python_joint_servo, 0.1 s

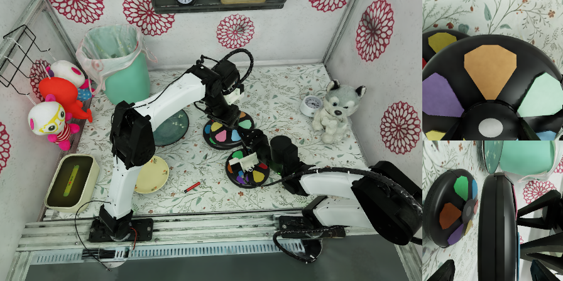R joints 36 69 11 39 -2 -98, 268 -101 124, 76 59 -28, 13 28 95, 71. L joints -43 123 116 -67 14 -7, 320 -53 143, 3 -35 -94, -63 -74 25, 52. Camera -198 -1 832, 55 1 -84, -1 -100 -2
right.servo_j([0.635, 1.198, 0.196, 0.677, -0.027, -1.703])
right.gripper.move(0.071)
left.servo_j([-0.759, 2.152, 2.017, -1.166, 0.241, -0.126])
left.gripper.move(0.052)

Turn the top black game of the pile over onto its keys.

right.servo_j([0.643, 1.260, 0.205, 0.749, -0.018, -1.703])
right.gripper.move(0.070)
left.gripper.move(0.030)
